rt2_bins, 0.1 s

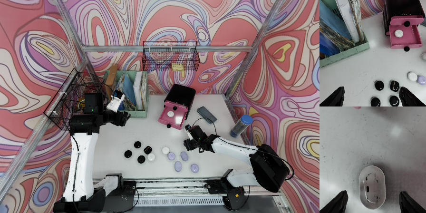R 256 -137 47, 44 19 -88, 41 -91 1, 67. L 276 252 353, 66 -32 -68, -44 -90 0, 72. Camera -127 67 881, 64 -1 -77, -1 -100 0

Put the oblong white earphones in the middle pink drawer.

0 129 128 124 128 128 128 76 126 126 121 128 130 135 60
